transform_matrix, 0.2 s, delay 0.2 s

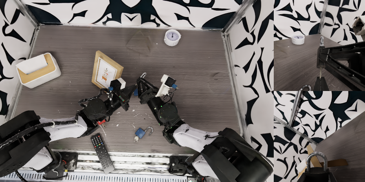R 322 -68 179, 86 52 0, 30 -50 -81, 31. L 302 -36 158, 68 -73 -6, -71 -67 19, 2. Camera 66 -47 777, 34 0 -94, 3 -100 1
right matrix: 0.418 0.305 0.856 0.322 -0.696 -0.499 0.517 -0.068 0.584 -0.812 0.004 0.179; gripper: 0.031
left matrix: 0.178 -0.713 0.678 0.302 0.091 -0.674 -0.733 -0.036 0.980 0.192 -0.055 0.158; gripper: 0.002

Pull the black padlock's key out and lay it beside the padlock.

right matrix: 0.385 0.292 0.875 0.327 -0.717 -0.503 0.483 -0.076 0.582 -0.813 0.016 0.183; gripper: 0.000
left matrix: 0.205 -0.708 0.676 0.296 0.065 -0.679 -0.731 -0.033 0.977 0.193 -0.094 0.149; gripper: 0.000
